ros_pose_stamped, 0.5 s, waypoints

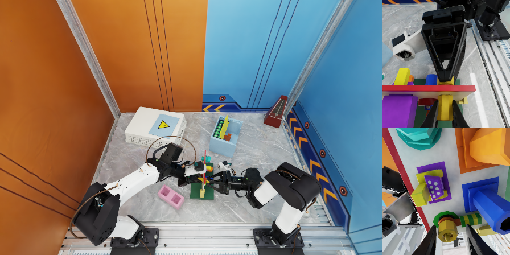R 198 -19 133, 7 100 -3, -17 -1 -98, 41. L 204 30 144, -5 -81 -59, -100 7 0, 18. Camera -127 61 900, 64 0 -77, 0 -100 0
right_pose: {position: {x: 0.1977, y: -0.0188, z: 0.1330}, orientation: {x: -0.711, y: 0.087, z: 0.035, w: 0.697}}
right_gripper: {position: 0.0408}
left_pose: {position: {x: 0.2044, y: 0.0297, z: 0.1440}, orientation: {x: 0.608, y: -0.651, z: 0.311, w: 0.332}}
left_gripper: {position: 0.0183}

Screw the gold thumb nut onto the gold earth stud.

right_pose: {position: {x: 0.1997, y: -0.0186, z: 0.1367}, orientation: {x: -0.639, y: -0.309, z: -0.358, w: 0.606}}
right_gripper: {position: 0.0419}
left_pose: {position: {x: 0.2044, y: 0.0298, z: 0.1440}, orientation: {x: 0.607, y: -0.651, z: 0.311, w: 0.333}}
left_gripper: {position: 0.0000}
